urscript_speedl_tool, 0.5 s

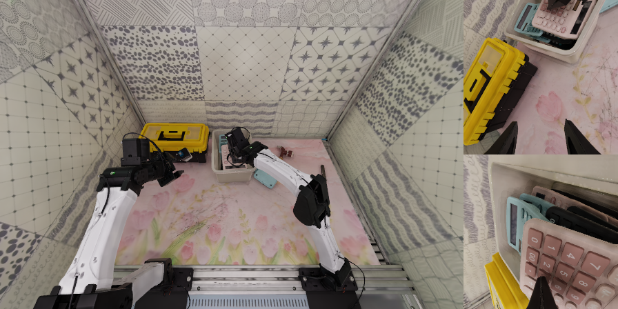R 13 630 547, -17 69 71, 21 73 -65, 0. L -204 525 370, 32 70 64, 50 45 -74, 50. Camera 799, 0 77 63, 100 0 0

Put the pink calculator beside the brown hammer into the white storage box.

speedl(in_tool([0.001, 0.011, 0.006, -0.02, 0.00, 0.00]), a=5) # right
rq_move(255) # right
speedl(in_tool([0.000, 0.000, 0.000, 0.00, 0.00, 0.00]), a=5) # left
rq_move(118) # left
